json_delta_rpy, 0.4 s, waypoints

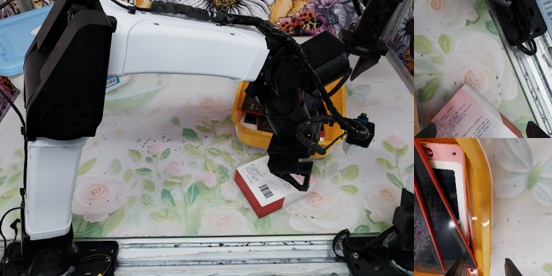R 417 -304 95, -9 19 -98, -26 -95 -16, 41. L 124 -135 108, -18 -40 -90, -92 39 1, 82. Camera -196 42 547, 67 0 -75, -1 -100 -1

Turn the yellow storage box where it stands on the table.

{"right": {"position": {"x": -0.1, "y": 1.1, "z": -26.1}, "rotation": {"roll": 0.0, "pitch": -1.1, "yaw": 0.0}, "grip": 0.43}, "left": {"position": {"x": -0.5, "y": 1.1, "z": -1.6}, "rotation": {"roll": 0.3, "pitch": 0.1, "yaw": 0.0}, "grip": 0.87}}
